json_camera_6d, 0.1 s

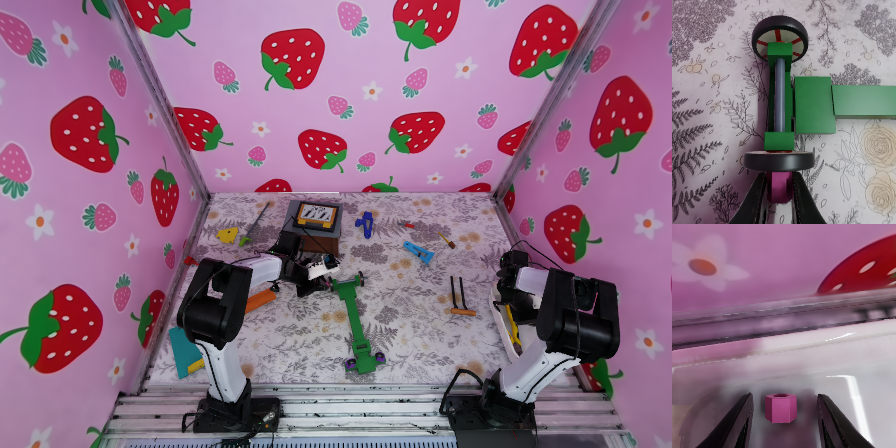R 569 264 898, 66 54 52, -12 76 -64, 49. L -38 187 953, 64 39 66, 19 75 -63, 17. Camera 885, -1 -64 -77
{"right": {"position": [0.569, 0.264, 0.898], "rotation": [0.745, -0.353, -0.567, -0.123, 0.762, -0.635], "gripper": 0.049}, "left": {"position": [-0.038, 0.187, 0.953], "rotation": [0.745, -0.528, -0.409, 0.189, 0.754, -0.629], "gripper": 0.017}}

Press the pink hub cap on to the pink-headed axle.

{"right": {"position": [0.568, 0.265, 0.901], "rotation": [0.751, -0.365, -0.550, -0.100, 0.761, -0.641], "gripper": 0.048}, "left": {"position": [-0.038, 0.187, 0.953], "rotation": [0.745, -0.528, -0.409, 0.189, 0.754, -0.629], "gripper": 0.004}}
